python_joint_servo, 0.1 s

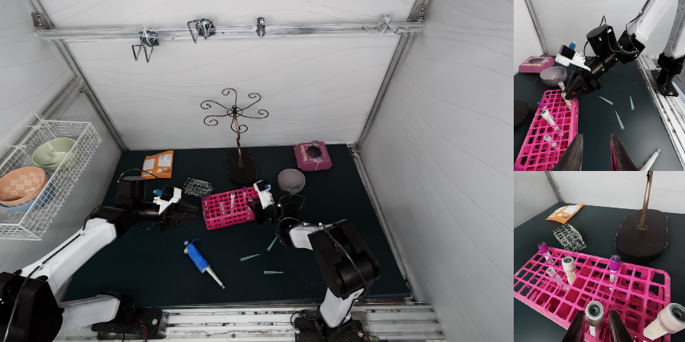R joints 25 99 40 35 -20 5, 384 -59 100, 63 67 -39, 65 -73 -21, 25. L joints -8 71 46 -18 67 41, 259 114 220, 16 -95 -26, -99 -16 0, 29. Camera -112 -110 876, 64 5 -77, 6 -100 -1
right.servo_j([0.441, 1.728, 0.702, 0.607, -0.343, 0.089])
right.gripper.move(0.025)
left.servo_j([-0.139, 1.236, 0.801, -0.322, 1.161, 0.721])
left.gripper.move(0.029)

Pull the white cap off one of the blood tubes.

right.servo_j([0.452, 1.751, 0.720, 0.625, -0.331, 0.102])
right.gripper.move(0.026)
left.gripper.move(0.028)
